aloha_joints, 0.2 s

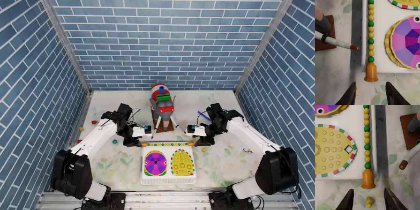R joints 15 87 68 -63 -29 -74, 256 -153 137, -1 50 -86, 100 1 0, 45. L joints -17 85 66 -60 29 69, 253 142 137, 1 -50 -86, -100 -1 -1, 46. Camera -123 63 882, 64 -2 -77, -1 -100 1
[-0.301, 1.488, 1.150, -1.039, 0.502, 1.200, 0.50, 0.269, 1.513, 1.181, -1.105, -0.511, -1.291, 0.49]

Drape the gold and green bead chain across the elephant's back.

[-0.357, 1.518, 1.088, -0.899, 0.464, 1.107, 0.49, 0.319, 1.529, 1.104, -0.962, -0.478, -1.197, 0.48]
